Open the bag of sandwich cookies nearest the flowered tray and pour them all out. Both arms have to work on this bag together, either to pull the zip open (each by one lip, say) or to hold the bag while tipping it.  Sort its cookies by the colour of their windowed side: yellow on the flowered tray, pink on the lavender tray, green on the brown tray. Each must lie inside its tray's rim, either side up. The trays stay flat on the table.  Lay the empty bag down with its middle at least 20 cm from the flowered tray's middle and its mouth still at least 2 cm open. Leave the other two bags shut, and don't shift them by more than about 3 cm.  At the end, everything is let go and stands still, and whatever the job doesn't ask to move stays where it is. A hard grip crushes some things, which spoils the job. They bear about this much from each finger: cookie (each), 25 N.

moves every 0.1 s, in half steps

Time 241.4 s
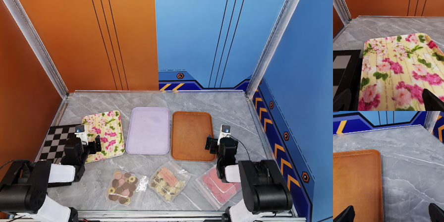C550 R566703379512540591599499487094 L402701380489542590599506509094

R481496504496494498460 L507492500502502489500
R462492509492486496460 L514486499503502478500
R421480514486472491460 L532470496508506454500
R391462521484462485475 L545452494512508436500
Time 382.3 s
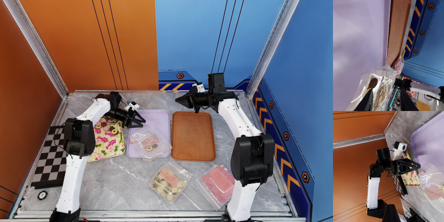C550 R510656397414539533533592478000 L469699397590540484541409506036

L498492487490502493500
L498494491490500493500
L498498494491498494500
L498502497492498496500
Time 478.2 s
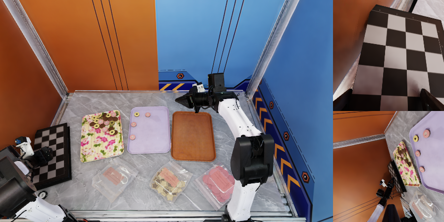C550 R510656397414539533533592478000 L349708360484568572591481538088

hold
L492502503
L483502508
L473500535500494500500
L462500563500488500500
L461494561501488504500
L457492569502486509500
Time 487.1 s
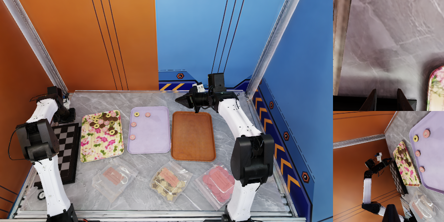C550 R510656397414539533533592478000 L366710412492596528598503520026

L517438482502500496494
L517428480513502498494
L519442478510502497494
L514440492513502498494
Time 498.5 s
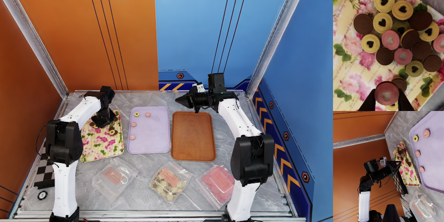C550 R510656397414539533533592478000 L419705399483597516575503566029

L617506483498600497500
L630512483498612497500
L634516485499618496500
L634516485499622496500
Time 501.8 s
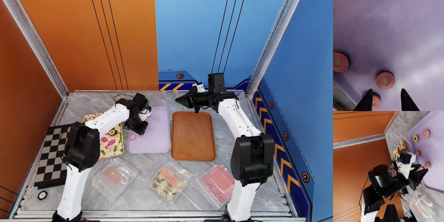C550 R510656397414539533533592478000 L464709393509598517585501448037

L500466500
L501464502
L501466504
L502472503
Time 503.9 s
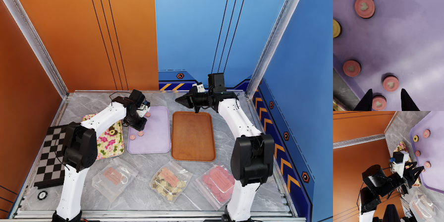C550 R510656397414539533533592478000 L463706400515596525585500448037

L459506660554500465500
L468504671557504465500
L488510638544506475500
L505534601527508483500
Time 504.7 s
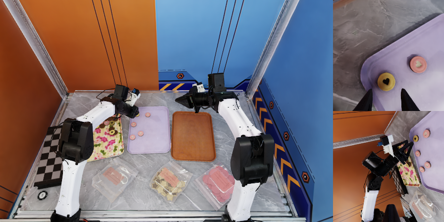C550 R510656397414539533533592478000 L455707426530582549586500449037

L510518513
L508520511
L506520508
L504516505
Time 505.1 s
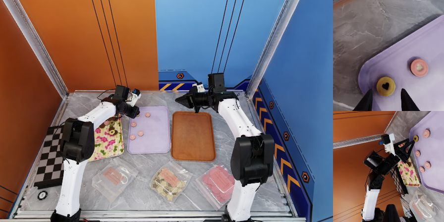C550 R510656397414539533533592478000 L455709427531581549585499448037

L502506503
hold
L500496503
hold
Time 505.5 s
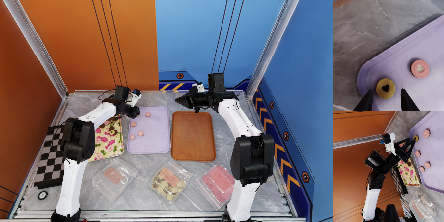C550 R510656397414539533533592478000 L456709427531581550585499448037

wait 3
L497512500
L494524499
L494534499
L496544495
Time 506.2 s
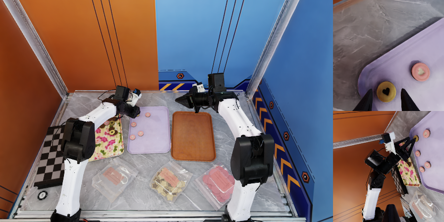C550 R510656397414539533533592478000 L456709428532580551585500447037

L496546491
L497544490
L497532490
L497524490
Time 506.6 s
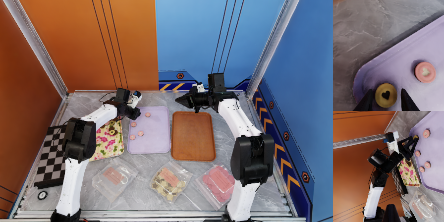C550 R510656397414539533533592478000 L456713428532580551585500447037

L497520490497500502495
L496520488496500501495
L496520488496500501495
L495522486496500501495
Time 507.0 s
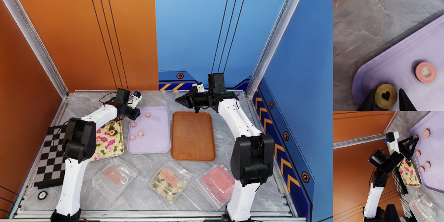C550 R510656397414539533533592478000 L456714428532580551585500447031

L496516488496500501495
L498506494
L498502497
L499502496
L498502497
L498490497
L498478497
L499448496
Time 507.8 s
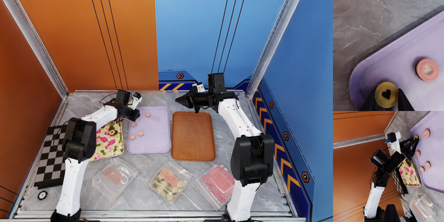C550 R510656397414539533533592478000 L456715427532581550585499447029

L498420497
L499422498
L501426504
L501438504507500500500
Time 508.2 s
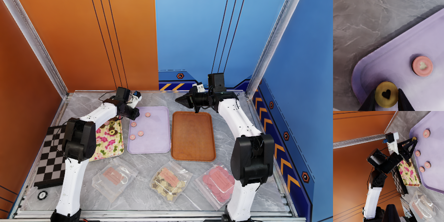C550 R510656397414539533533592478000 L456713426531583546585498447029

L499442506507500500500
L500438510510500497500
L502438513510500497500
L504440515513500498500
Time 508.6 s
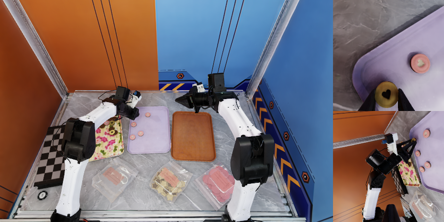C550 R510656397414539533533592478000 L455710426531583547585498447029

L502452513510500497500
L499478506
hold
L500514500
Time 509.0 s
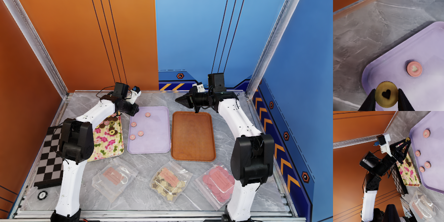C550 R510656397414539533533592478000 L456703427532580550585500447029

L499514498
L500514500
L500514500
L500514500
L500512500
L500512500
L500512500
L500512500
L489510488498496501500
L481508477498492501500
L451504441498482501500
L422480416503474500500
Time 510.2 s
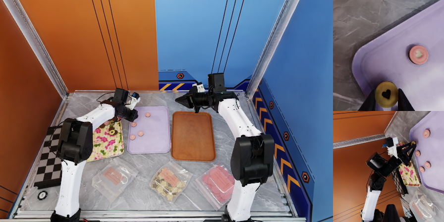C550 R510656397414539533533592478000 L453712419530584545586497449029

L402446406512466499500
L393434413517464500500
L393448413517462500500
L395466406514464499500
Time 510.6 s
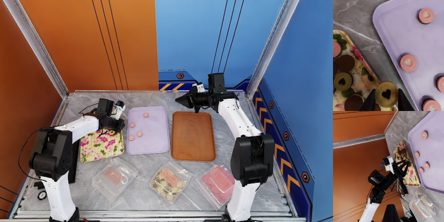C550 R510656397414539533533592478000 L436707400522584550593498462029

L392476396512464499500
L388476389510464500500
L390476395511464502500
L398480399511466502500
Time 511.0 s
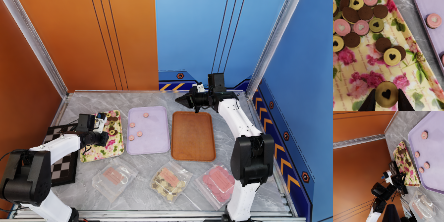C550 R510656397414539533533592478000 L419706381514583555598498479029

L418504419510474503500
L434526432507480502500
L457546459504488502500
L475552476505494504500
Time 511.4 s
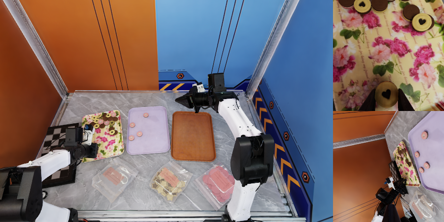C550 R510656397414539533533592478000 L409711369508583556599498489029

L488532497508498504500
L492520503508498504500
L494506505507498502500
L494502502507498502500
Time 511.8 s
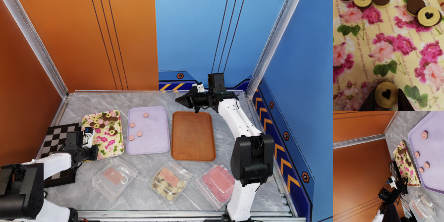C550 R510656397414539533533592478000 L408714370507581558599499489029

L493504498502498503509
L495506494500498503509
L494508492498498501506
L494508492
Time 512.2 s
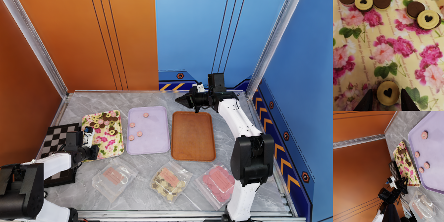C550 R510656397414539533533592478000 L408714370507580559599499489037

L494506492
L498504494
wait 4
L500486500
L500472500
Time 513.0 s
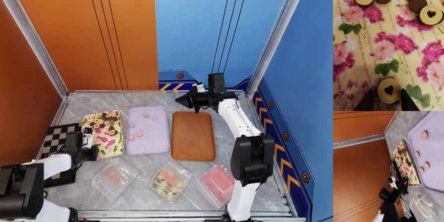C550 R510656397414539533533592478000 L408715369507581558599499490037

L500452500
L500434503
L500428510
L499434508
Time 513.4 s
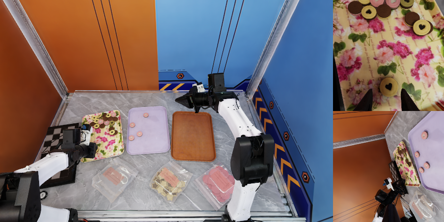C550 R510656397414539533533592478000 L408707370507580560599499490037

L503458518
L506474528
L515480566
L518486598496500501500
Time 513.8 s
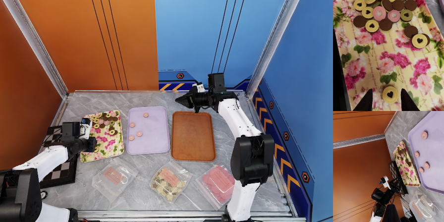C550 R510656397414539533533592478000 L408703376506580559599500490037

L528490629493502500495
L531490642493500500495
L529494640490500500495
L527502630487500500495
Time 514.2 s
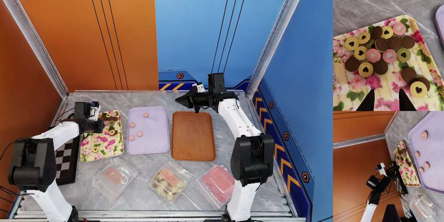C550 R510656397414539533533592478000 L412702401507581558599501487031

L527508624484500499495
L528514621483500500495
L527524607483500500495
L526534588483500500495
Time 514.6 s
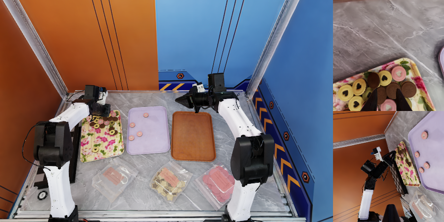C550 R510656397414539533533592478000 L416702424507583556599501486024

L519538548483498500495
L512536523484498499495
L508526501487498500495
L506512498492498499495
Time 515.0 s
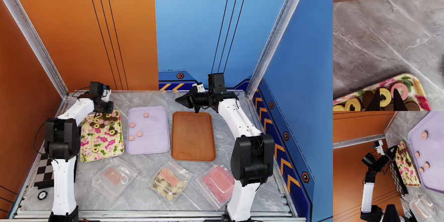C550 R510656397414539533533592478000 L417707430507585552599500486017

L508506497494498499495
L507504500494498499495
L507504500496498498495
L508504501496498498495
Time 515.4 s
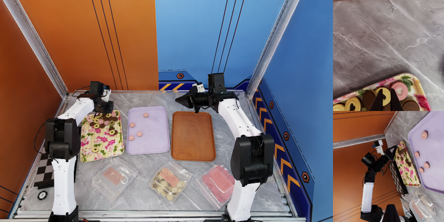C550 R510656397414539533533592478000 L417706430507586551599500486009

L507508500496498498495
L506508498497500500495
L503504498
hold
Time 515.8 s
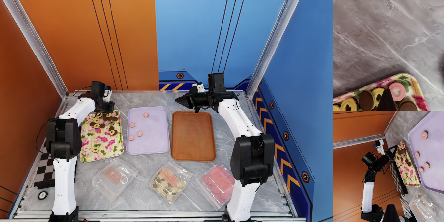C550 R510656397414539533533592478000 L418707429507587550599499486000

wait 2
L497512502496500501500
L497524502491500502500
L497532502491498502500
L498536497490498503500
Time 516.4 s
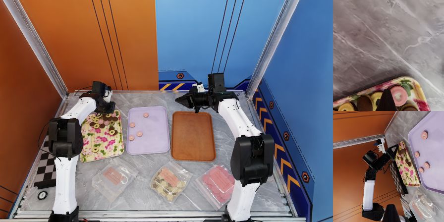C550 R510656397414539533533592478000 L418711430507588547599500487000

L497528492491496502500
L498518497493496500500
L495508494
L493504490498496501500
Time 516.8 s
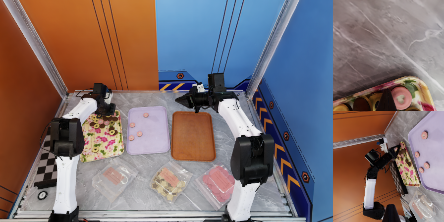C550 R510656397414539533533592478000 L417714429506590544599499488000

L483506478496496501500
L472508466491494502500
L463508453487494502500
L456510441481496502500
